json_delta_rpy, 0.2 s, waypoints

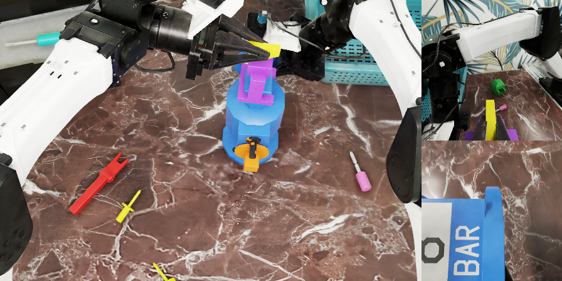R 482 -105 93, 3 54 -84, 100 -8 -1, 9. L 393 -60 283, -19 -97 -14, -98 19 1, 9. Camera 7 -2 857, 41 1 -91, 0 -100 -1

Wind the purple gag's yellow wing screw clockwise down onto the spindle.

{"right": {"position": {"x": -1.3, "y": 3.9, "z": 1.1}, "rotation": {"roll": 0.5, "pitch": -0.1, "yaw": 1.1}, "grip": 0.00}, "left": {"position": {"x": -2.3, "y": -1.2, "z": 4.9}, "rotation": {"roll": 0.1, "pitch": -0.7, "yaw": 3.5}, "grip": 0.07}}
